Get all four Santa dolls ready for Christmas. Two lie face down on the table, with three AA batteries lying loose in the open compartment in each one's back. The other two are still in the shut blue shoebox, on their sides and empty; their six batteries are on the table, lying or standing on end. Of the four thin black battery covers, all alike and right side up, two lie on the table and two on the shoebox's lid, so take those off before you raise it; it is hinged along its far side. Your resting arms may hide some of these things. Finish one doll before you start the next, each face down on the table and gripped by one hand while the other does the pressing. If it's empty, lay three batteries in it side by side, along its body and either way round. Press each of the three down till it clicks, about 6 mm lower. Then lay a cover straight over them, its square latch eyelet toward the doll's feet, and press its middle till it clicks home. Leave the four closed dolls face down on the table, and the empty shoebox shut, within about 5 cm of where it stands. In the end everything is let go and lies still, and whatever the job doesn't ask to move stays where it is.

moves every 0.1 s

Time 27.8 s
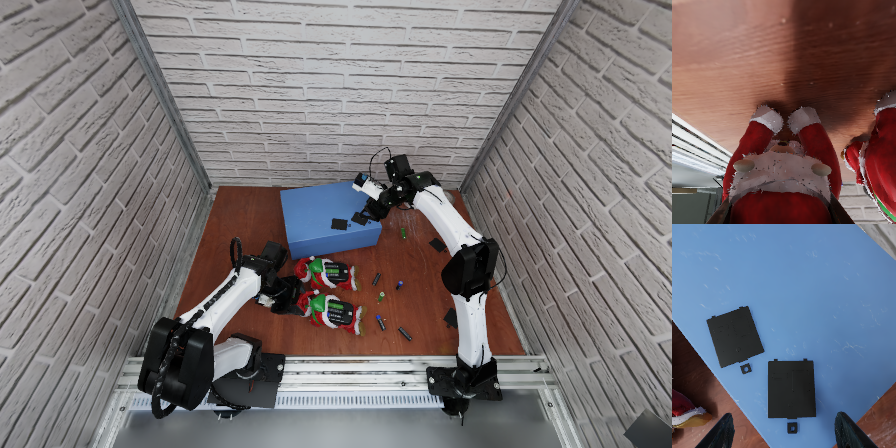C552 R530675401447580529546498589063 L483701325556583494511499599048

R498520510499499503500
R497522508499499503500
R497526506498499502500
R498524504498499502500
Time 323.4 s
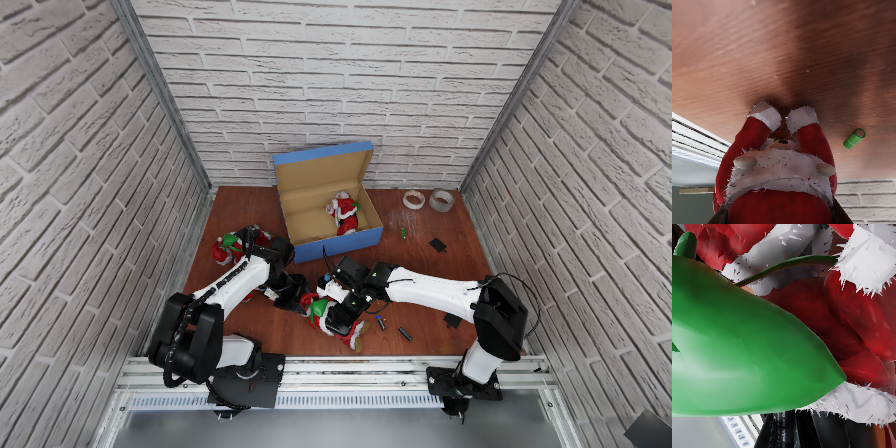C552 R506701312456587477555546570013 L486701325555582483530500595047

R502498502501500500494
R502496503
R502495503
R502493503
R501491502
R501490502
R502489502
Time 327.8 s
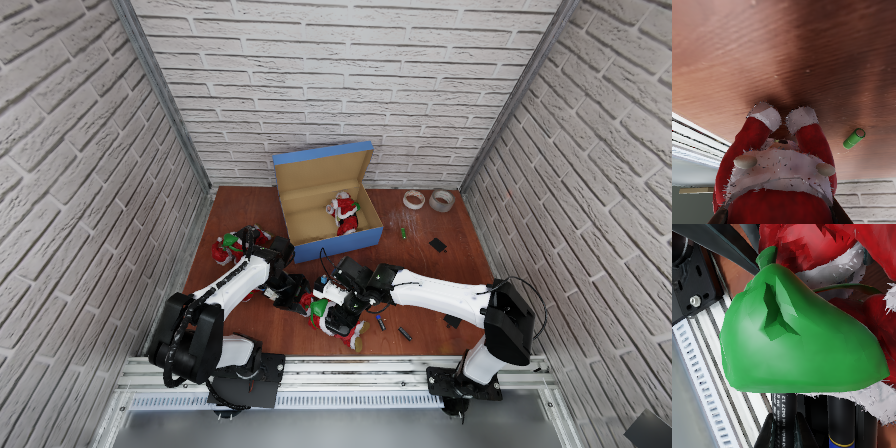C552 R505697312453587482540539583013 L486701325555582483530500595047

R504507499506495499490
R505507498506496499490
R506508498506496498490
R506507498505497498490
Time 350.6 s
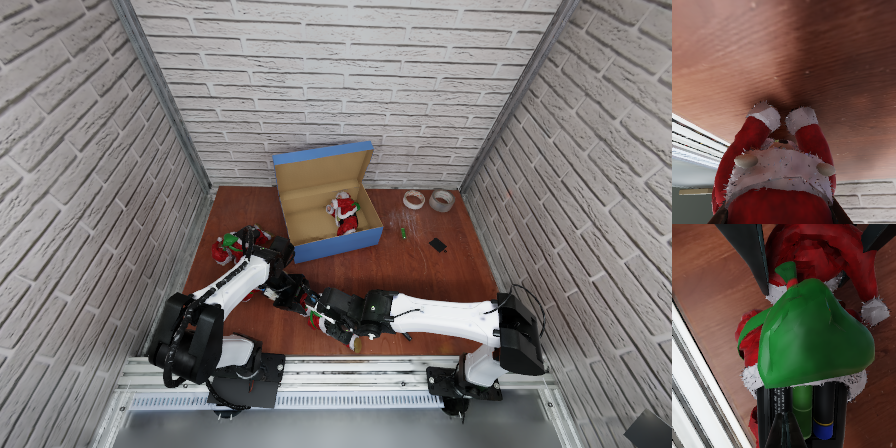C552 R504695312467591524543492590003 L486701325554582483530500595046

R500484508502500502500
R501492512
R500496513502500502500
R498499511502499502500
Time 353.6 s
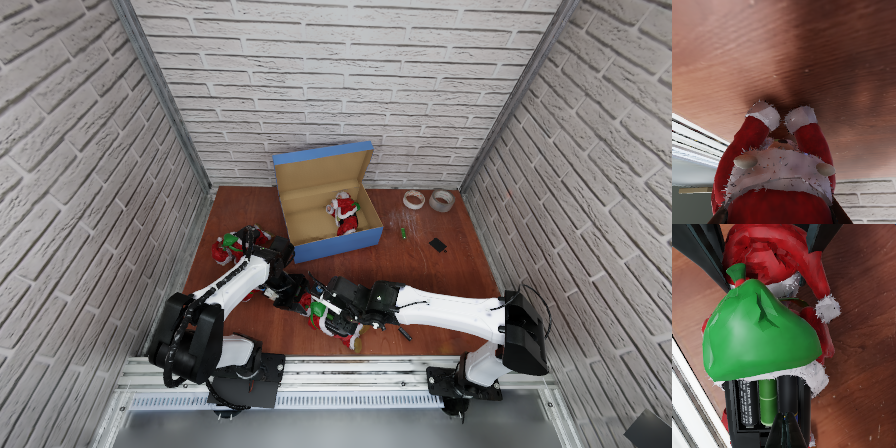C552 R508694318468591525545491589003 L486701325555582483530499595046

R494503506502498502500
R493506503502498502500
R492509503501498502500
R492510503501498502500
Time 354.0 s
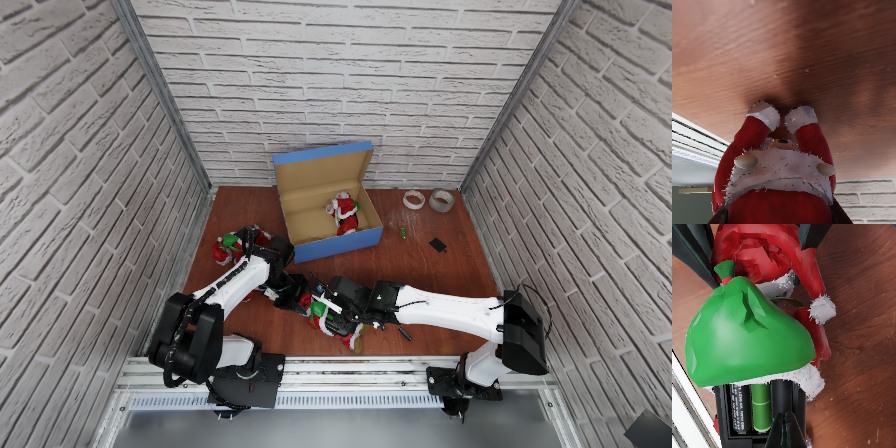C552 R508695319467591526545491589003 L486701325555582483530500595046

R492511503501498502500
R494513502501498500500
R496515502500498499500
R499527501498499496500
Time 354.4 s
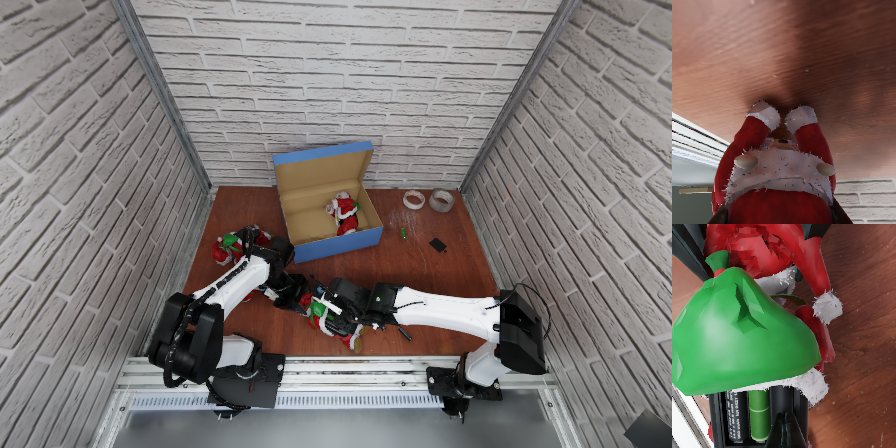C552 R508697319467591526544491589003 L486701325555582483530499595046

R502539501497499494500
R503537500497499494500
R507546499496499491500
R511560499495499488500
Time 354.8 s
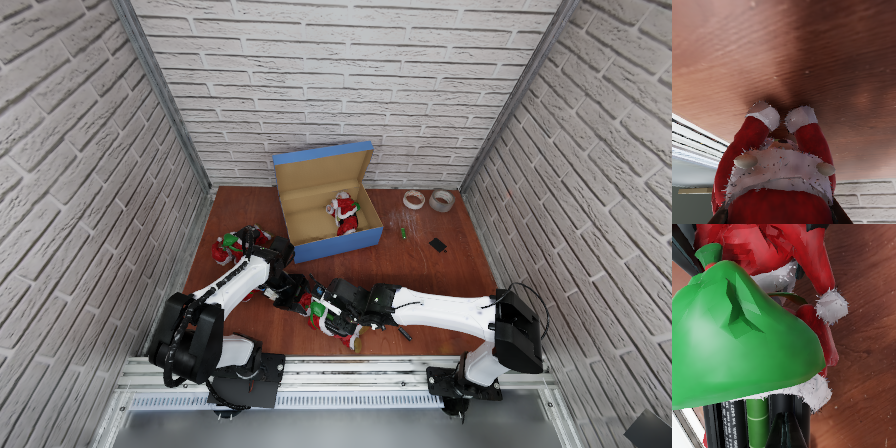C552 R508699320467591526544491589003 L486702326554582483530500595046

R512561498495499487500
R511558498495499488500
R511556497495499488500
R505534496497499492500
R499512495499498497500
R496490495500498500500
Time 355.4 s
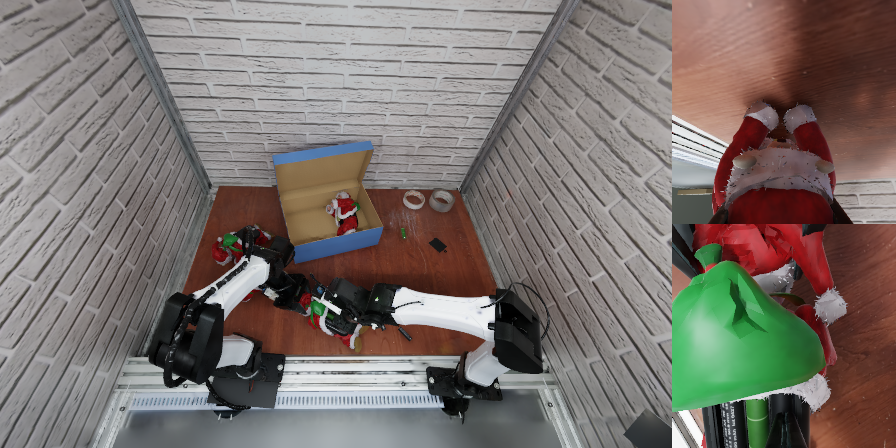C552 R508699320467591526544490589003 L486702326554582484530499596046

R493473495501498502500
R495469496
R494467496501498503500
R498474491499499498500
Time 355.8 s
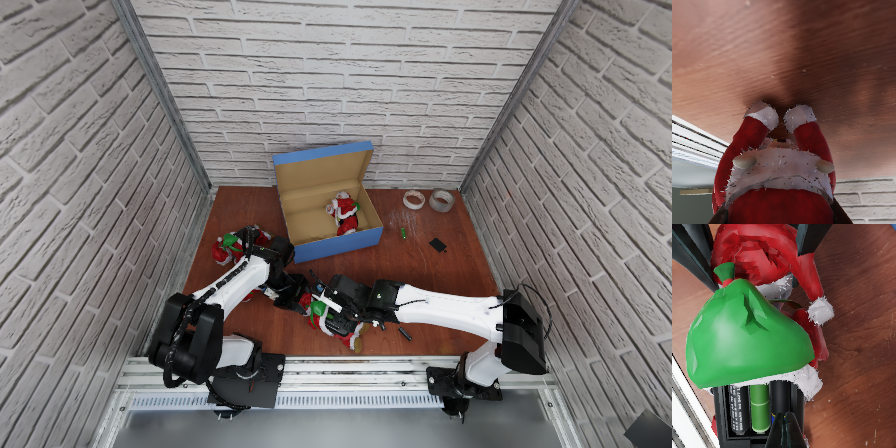C552 R508694319467591526544491589003 L486701326555582484531498595046

R501483487496499493500
R502489485495500491500
R503497489496500492500
R505504490496500491500
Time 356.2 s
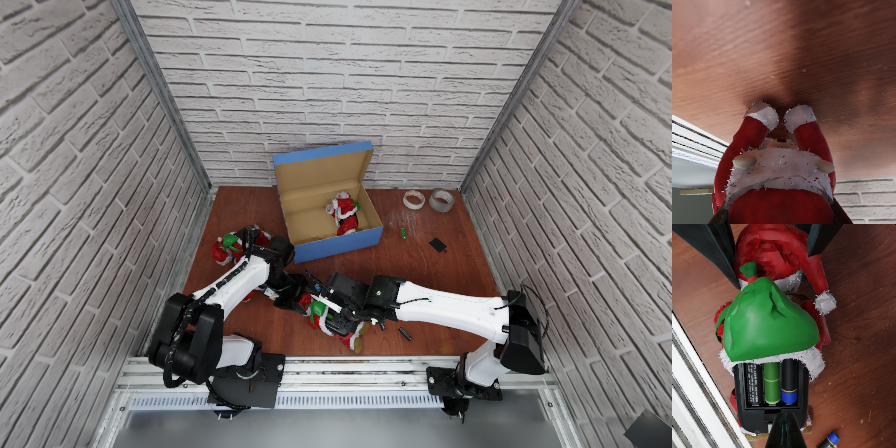C552 R509689316473594522543491590003 L486701326555582484531498595046

R504504490496500491500
R501500490496500491500
R500499489496500491500
R502499489496500491500
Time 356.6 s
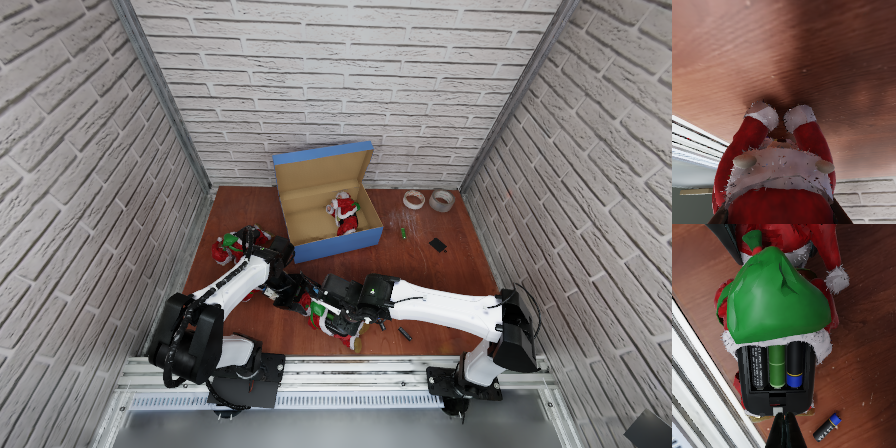C552 R511689314481596519543491590003 L486701326555582484531498595046

R502501492497500493500
R500501494498500496500
R498501496
R495500497
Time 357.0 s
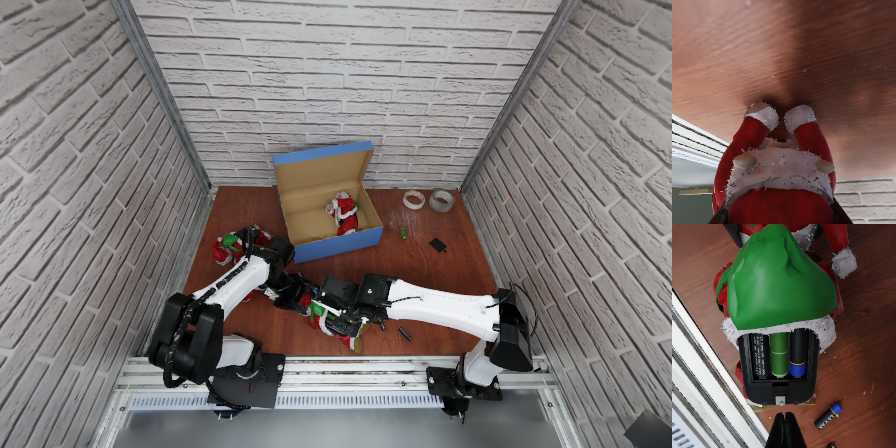C552 R512690313485597517543491590003 L486701326555582484531499595046

R494500498
R494500498
R494500498
R496500499
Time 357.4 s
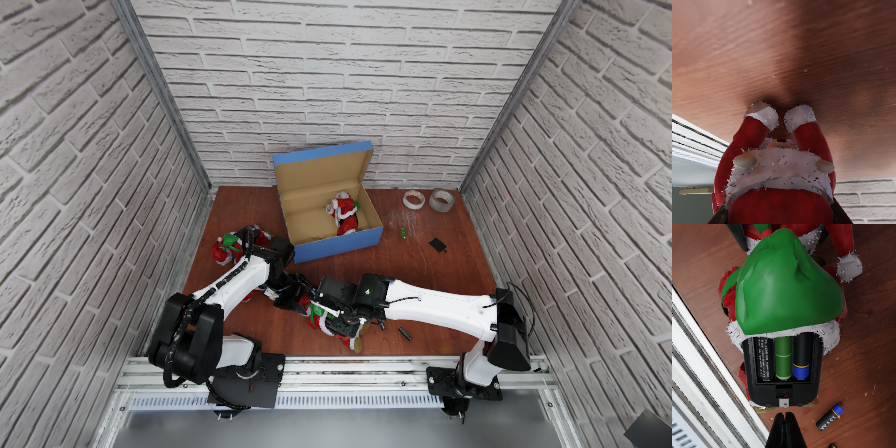C552 R511690313485597517543491590003 L486701326555582484530499595046

R498500500
hold
hold
hold
R509502503499506500540
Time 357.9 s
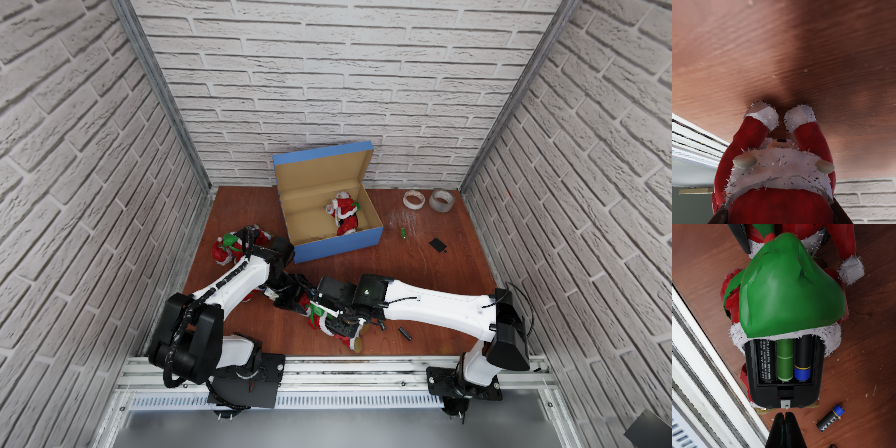C552 R511690312485597517543491590012 L486701326555582484530499595046

R519503506499512500540
R532506508499519500540
R543506509499523500522
R547502512500527502512
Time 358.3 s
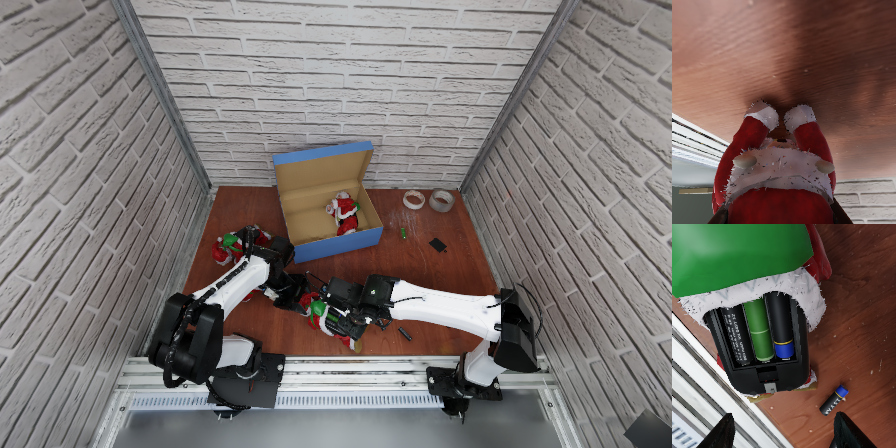C552 R519693313490598516556492582063 L486701326555582483530499595046

R547500513501528503500
R547502513501529502500
R547504513501529502500
R546505513501529501500
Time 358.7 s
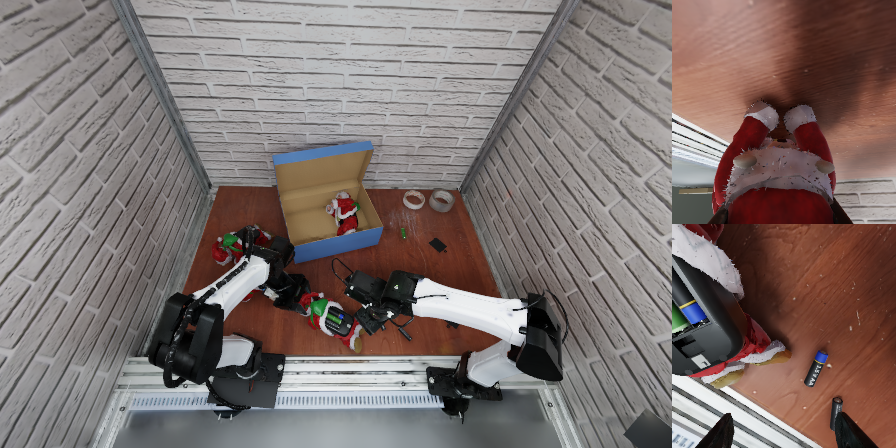C552 R533694316494598516577495563063 L486701326555582483530499595046

R547506512502529501500
R547506512502528501500
R549506511502528500500
R549506512502528500500
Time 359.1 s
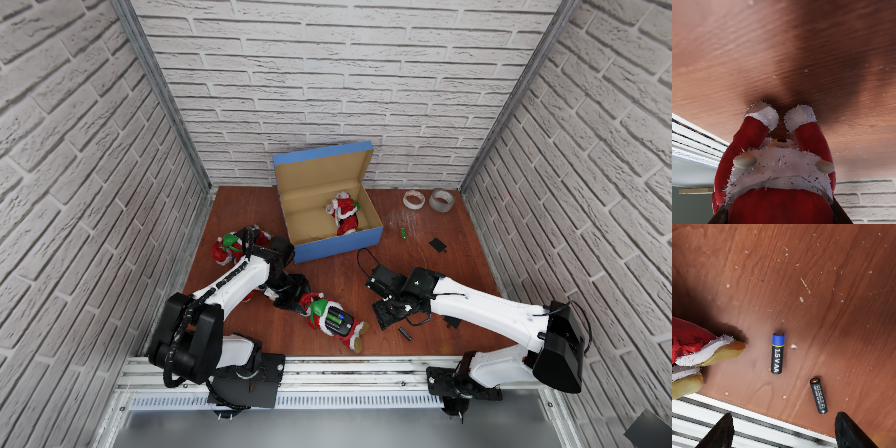C552 R547696320497599517592496539063 L486701325555582483530499595046

R548506511502528500500
R549507510501528499500
R549507509501527499500
R550508508500527499500
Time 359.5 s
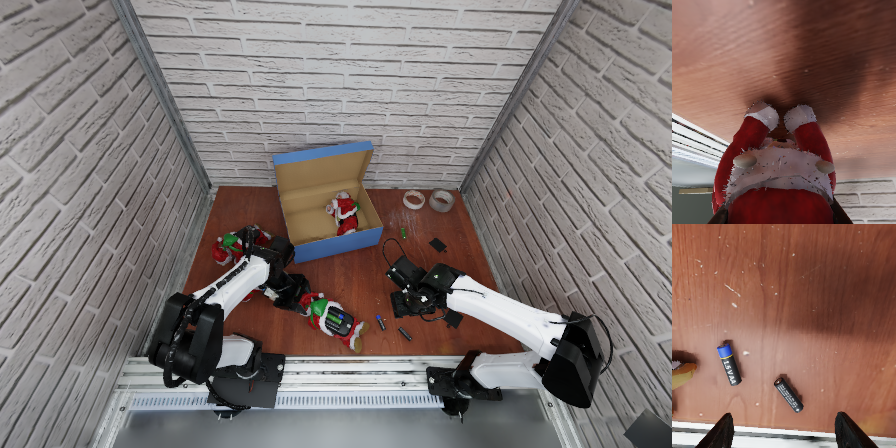C552 R560697324501599516599497510063 L486701325555582483530499595046

R551509505500526498500
R551508503500526499500
R550508501500525499500
R550508499500525499500
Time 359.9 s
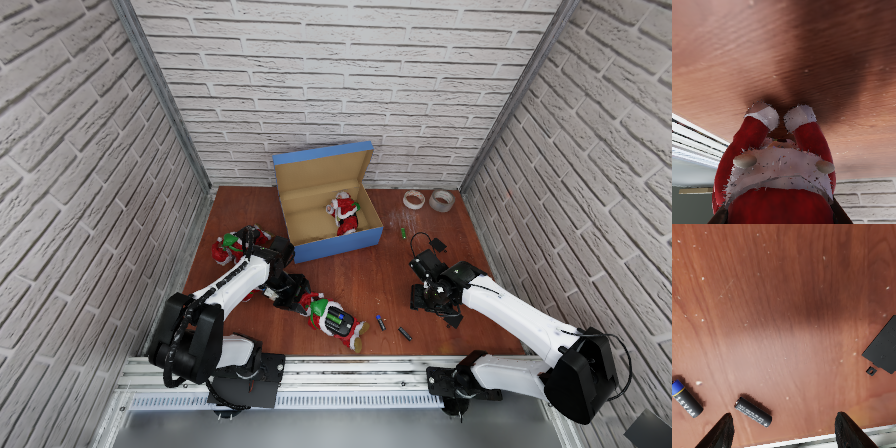C552 R576699327505599515598498481063 L486701325555582483530499595046

R549509496500525499500
R535507494500517499500
R534507494500516500500
R537508494501518500500
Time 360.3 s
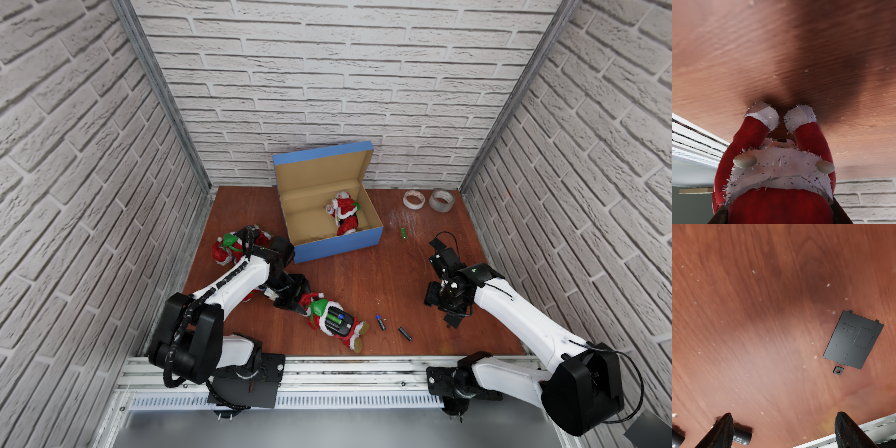C552 R587700327508599514591498460063 L486701325555582483530499595046

R531508493500515500500
R531510493501514500500
R528510494502513500500
R528511494502513500500
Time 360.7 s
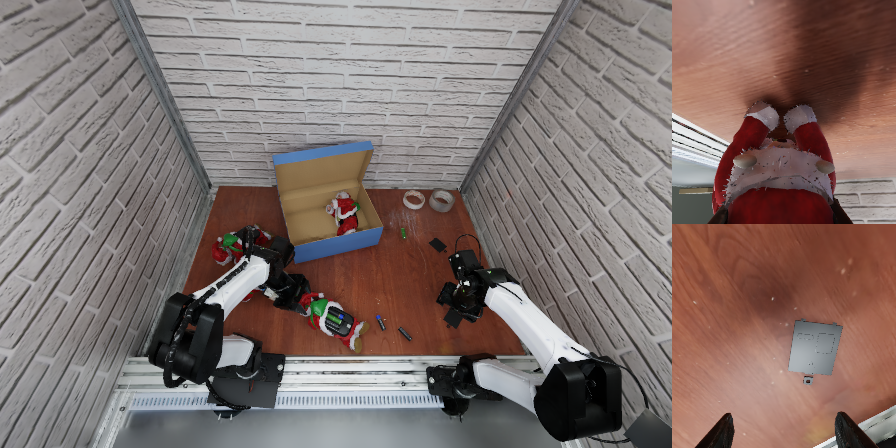C552 R598703326510599512582498442063 L486701325555582483530499595046

R522514494502509500500
R515516496502505500500
R513517496502504500500
R511514497502503500500
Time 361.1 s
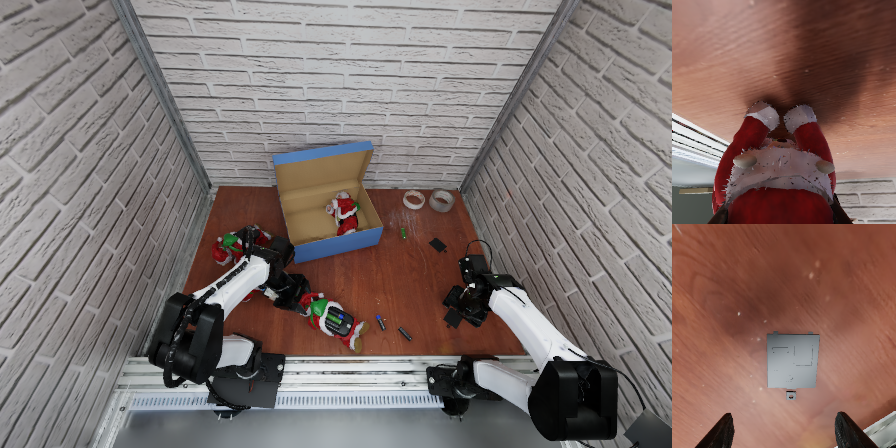C552 R603707324511599511576499435063 L486701325555582483530499595046

R509512498502502500500
R506511499
R503512499
R502513498
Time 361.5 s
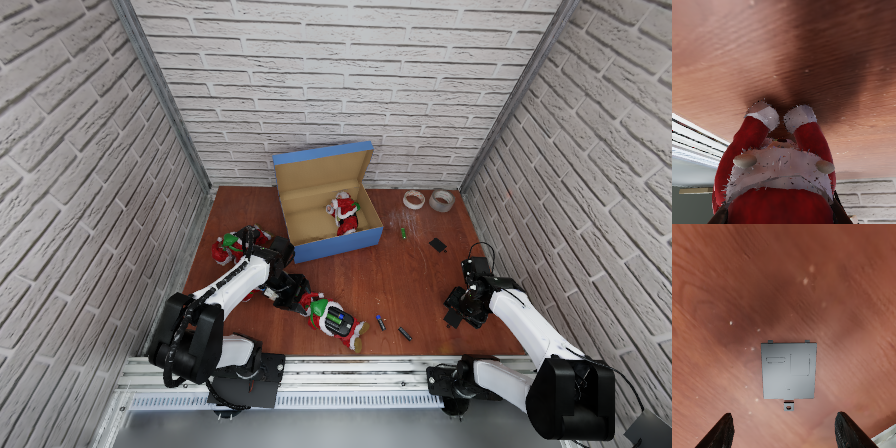C552 R604709325511599513575500434063 L486701325555582483530499595046

R502514497
R502512496
R502509497
R502507497
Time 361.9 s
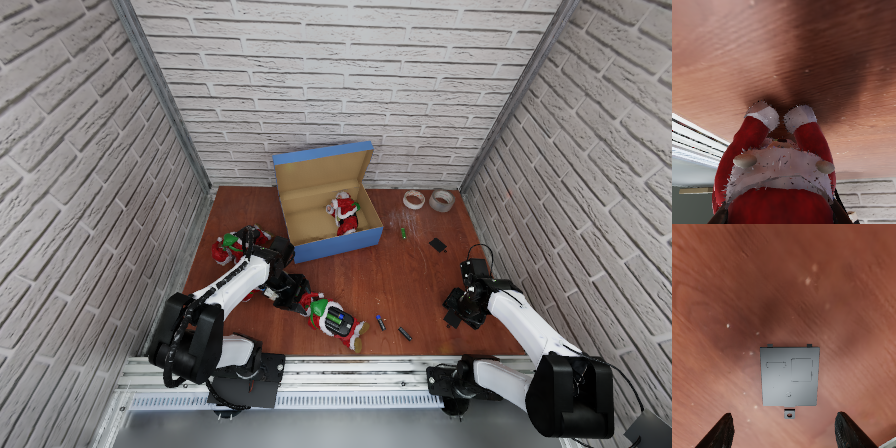C552 R604711325511599513575501434063 L486701325555582483530499595046

R502506496
R502506495
R502506494
R502505495
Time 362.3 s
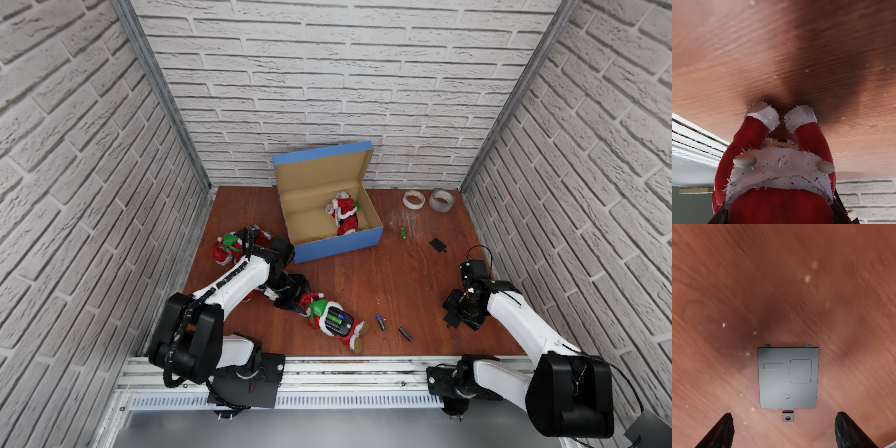C552 R604712324511599512575500434063 L486701325555582483530499595046

R502502498
hold
R501499501
hold
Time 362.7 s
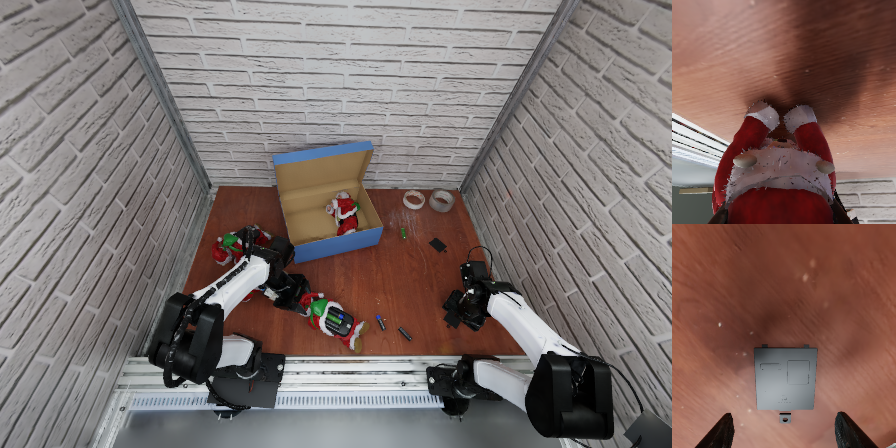C552 R604712324511599513576500435063 L486701325555582483530499595046

hold
hold
hold
R501507500
R502513501
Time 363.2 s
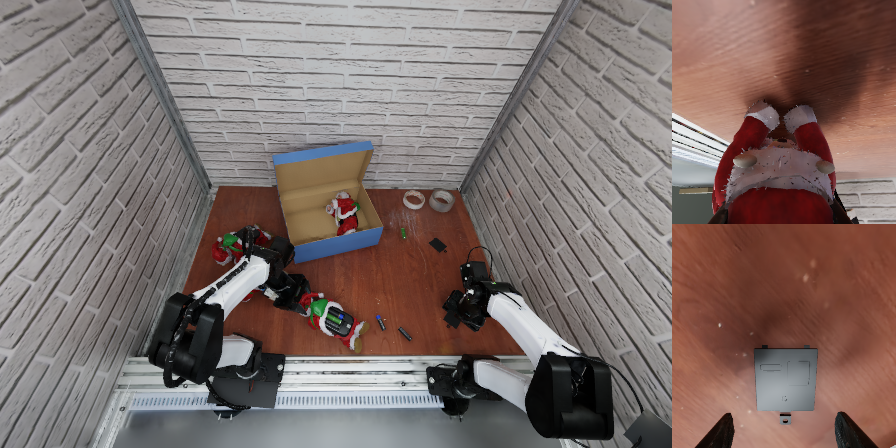C552 R604713324511599513576500435063 L486701325555582483530499595046

R502519501
R502521503
R502519505
R502515507
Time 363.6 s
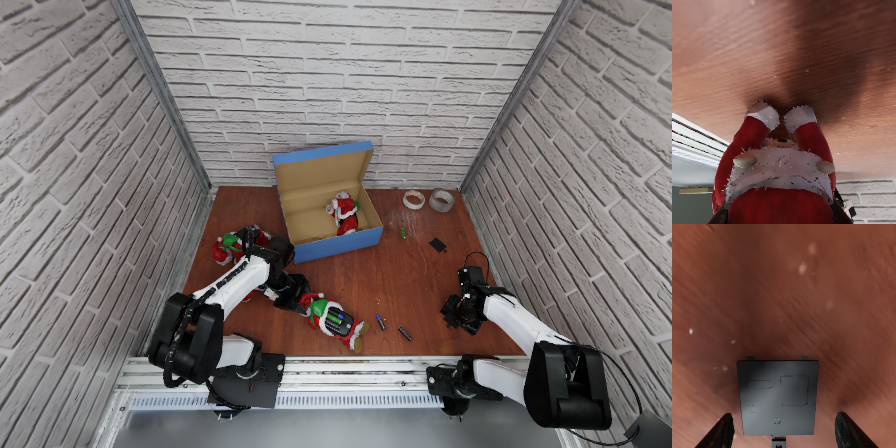C552 R605720323511599511575499434063 L486701325555582483530499595046

R501509507
R501504506
R500502504501501500495
R500502502500501500495
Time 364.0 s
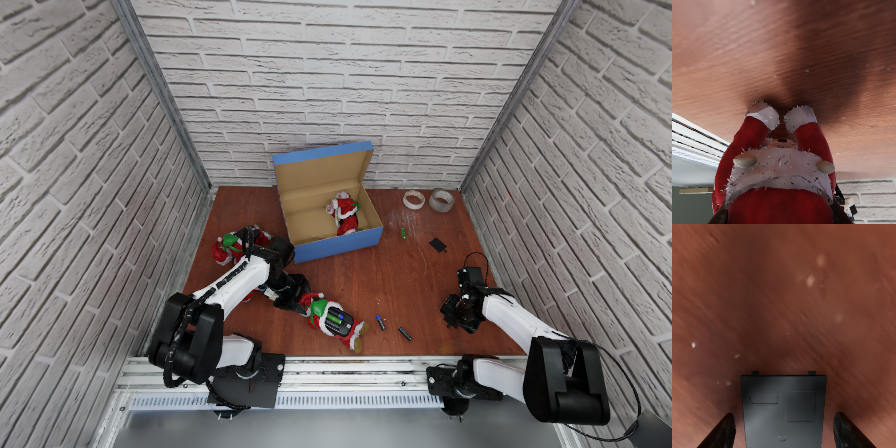C552 R605721325511598513575500434060 L486701325555582483530499595046

R500502500500500500492
R500502500499500500492
R500502499499500500492
R500501500499501500492
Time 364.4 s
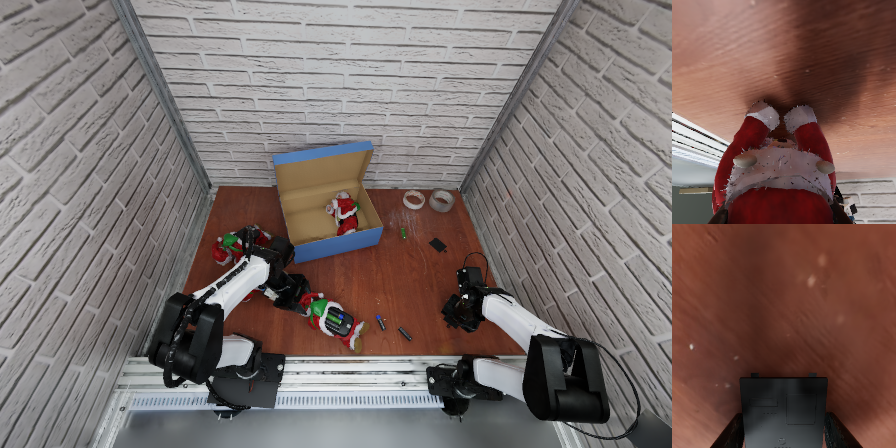C552 R605721325511599513575500434049 L486701325555582483530500595046

R500500500500501500492
R500500500500500500492
R500500500500500500495
R500500500500500500495
